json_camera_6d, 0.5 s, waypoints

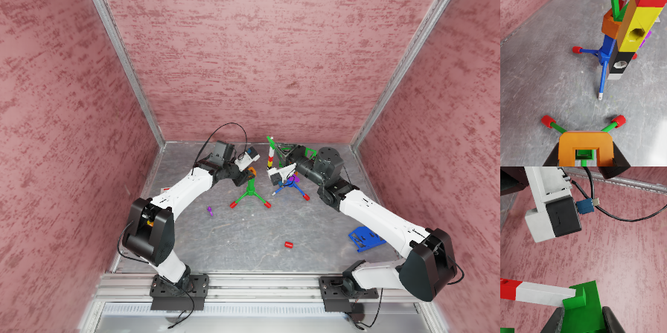R 98 -62 702, -71 -54 46, -12 -55 -83, 33. L 0 28 823, 65 10 76, 51 67 -53, 34. Camera 863, 3 -63 -78
{"right": {"position": [0.098, -0.062, 0.702], "rotation": [-0.698, 0.640, -0.321, -0.123, -0.549, -0.827], "gripper": 0.033}, "left": {"position": [0.000, 0.028, 0.823], "rotation": [0.562, -0.733, -0.384, 0.515, 0.673, -0.531], "gripper": 0.034}}

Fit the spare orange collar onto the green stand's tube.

{"right": {"position": [0.098, -0.062, 0.702], "rotation": [-0.701, 0.635, -0.326, -0.121, -0.556, -0.822], "gripper": 0.020}, "left": {"position": [0.002, 0.031, 0.832], "rotation": [0.567, -0.729, -0.383, 0.516, 0.677, -0.525], "gripper": 0.000}}
